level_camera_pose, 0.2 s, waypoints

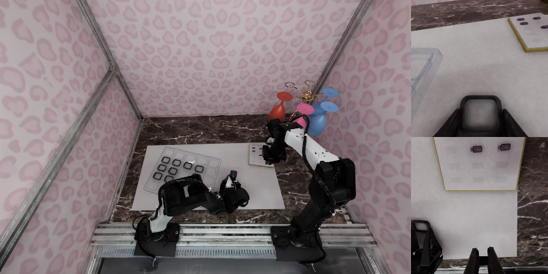R 273 767 415, -9 100 -3, 98 8 -18, 12. L 94 871 370, 19 46 87, 97 3 -23, 47. Camera 887, -4 79 61, 100 5 0
R568692354491600497598508482012 L524718343519546587597503477047

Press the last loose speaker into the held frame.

R568692354491600497598508482000 L524709344519542589597503477004
